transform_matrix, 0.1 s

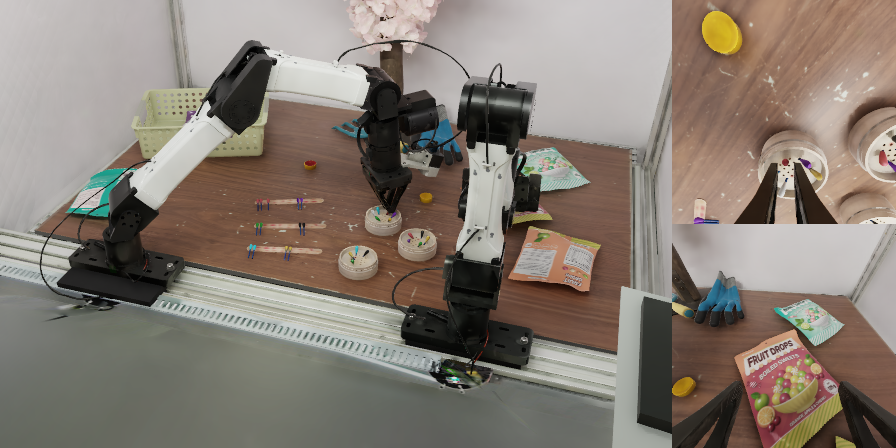R 360 -309 89, 95 -3 -32, -1 -100 7, 92. L 288 -102 44, 7 -8 -99, -78 -63 0, 16. Camera -916 -390 828, 79 26 -56, 31 -95 0
right matrix: 0.320 -0.007 0.948 0.360 0.061 -0.998 -0.028 -0.309 0.946 0.067 -0.318 0.089; gripper: 0.092
left matrix: 0.622 -0.780 0.066 0.288 -0.776 -0.625 -0.085 -0.102 0.107 0.002 -0.994 0.044; gripper: 0.016

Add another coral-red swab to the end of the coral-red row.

right matrix: 0.319 -0.007 0.948 0.360 0.061 -0.998 -0.028 -0.309 0.946 0.066 -0.318 0.089
left matrix: 0.629 -0.775 0.059 0.288 -0.772 -0.632 -0.070 -0.102 0.092 -0.001 -0.996 0.038; gripper: 0.017
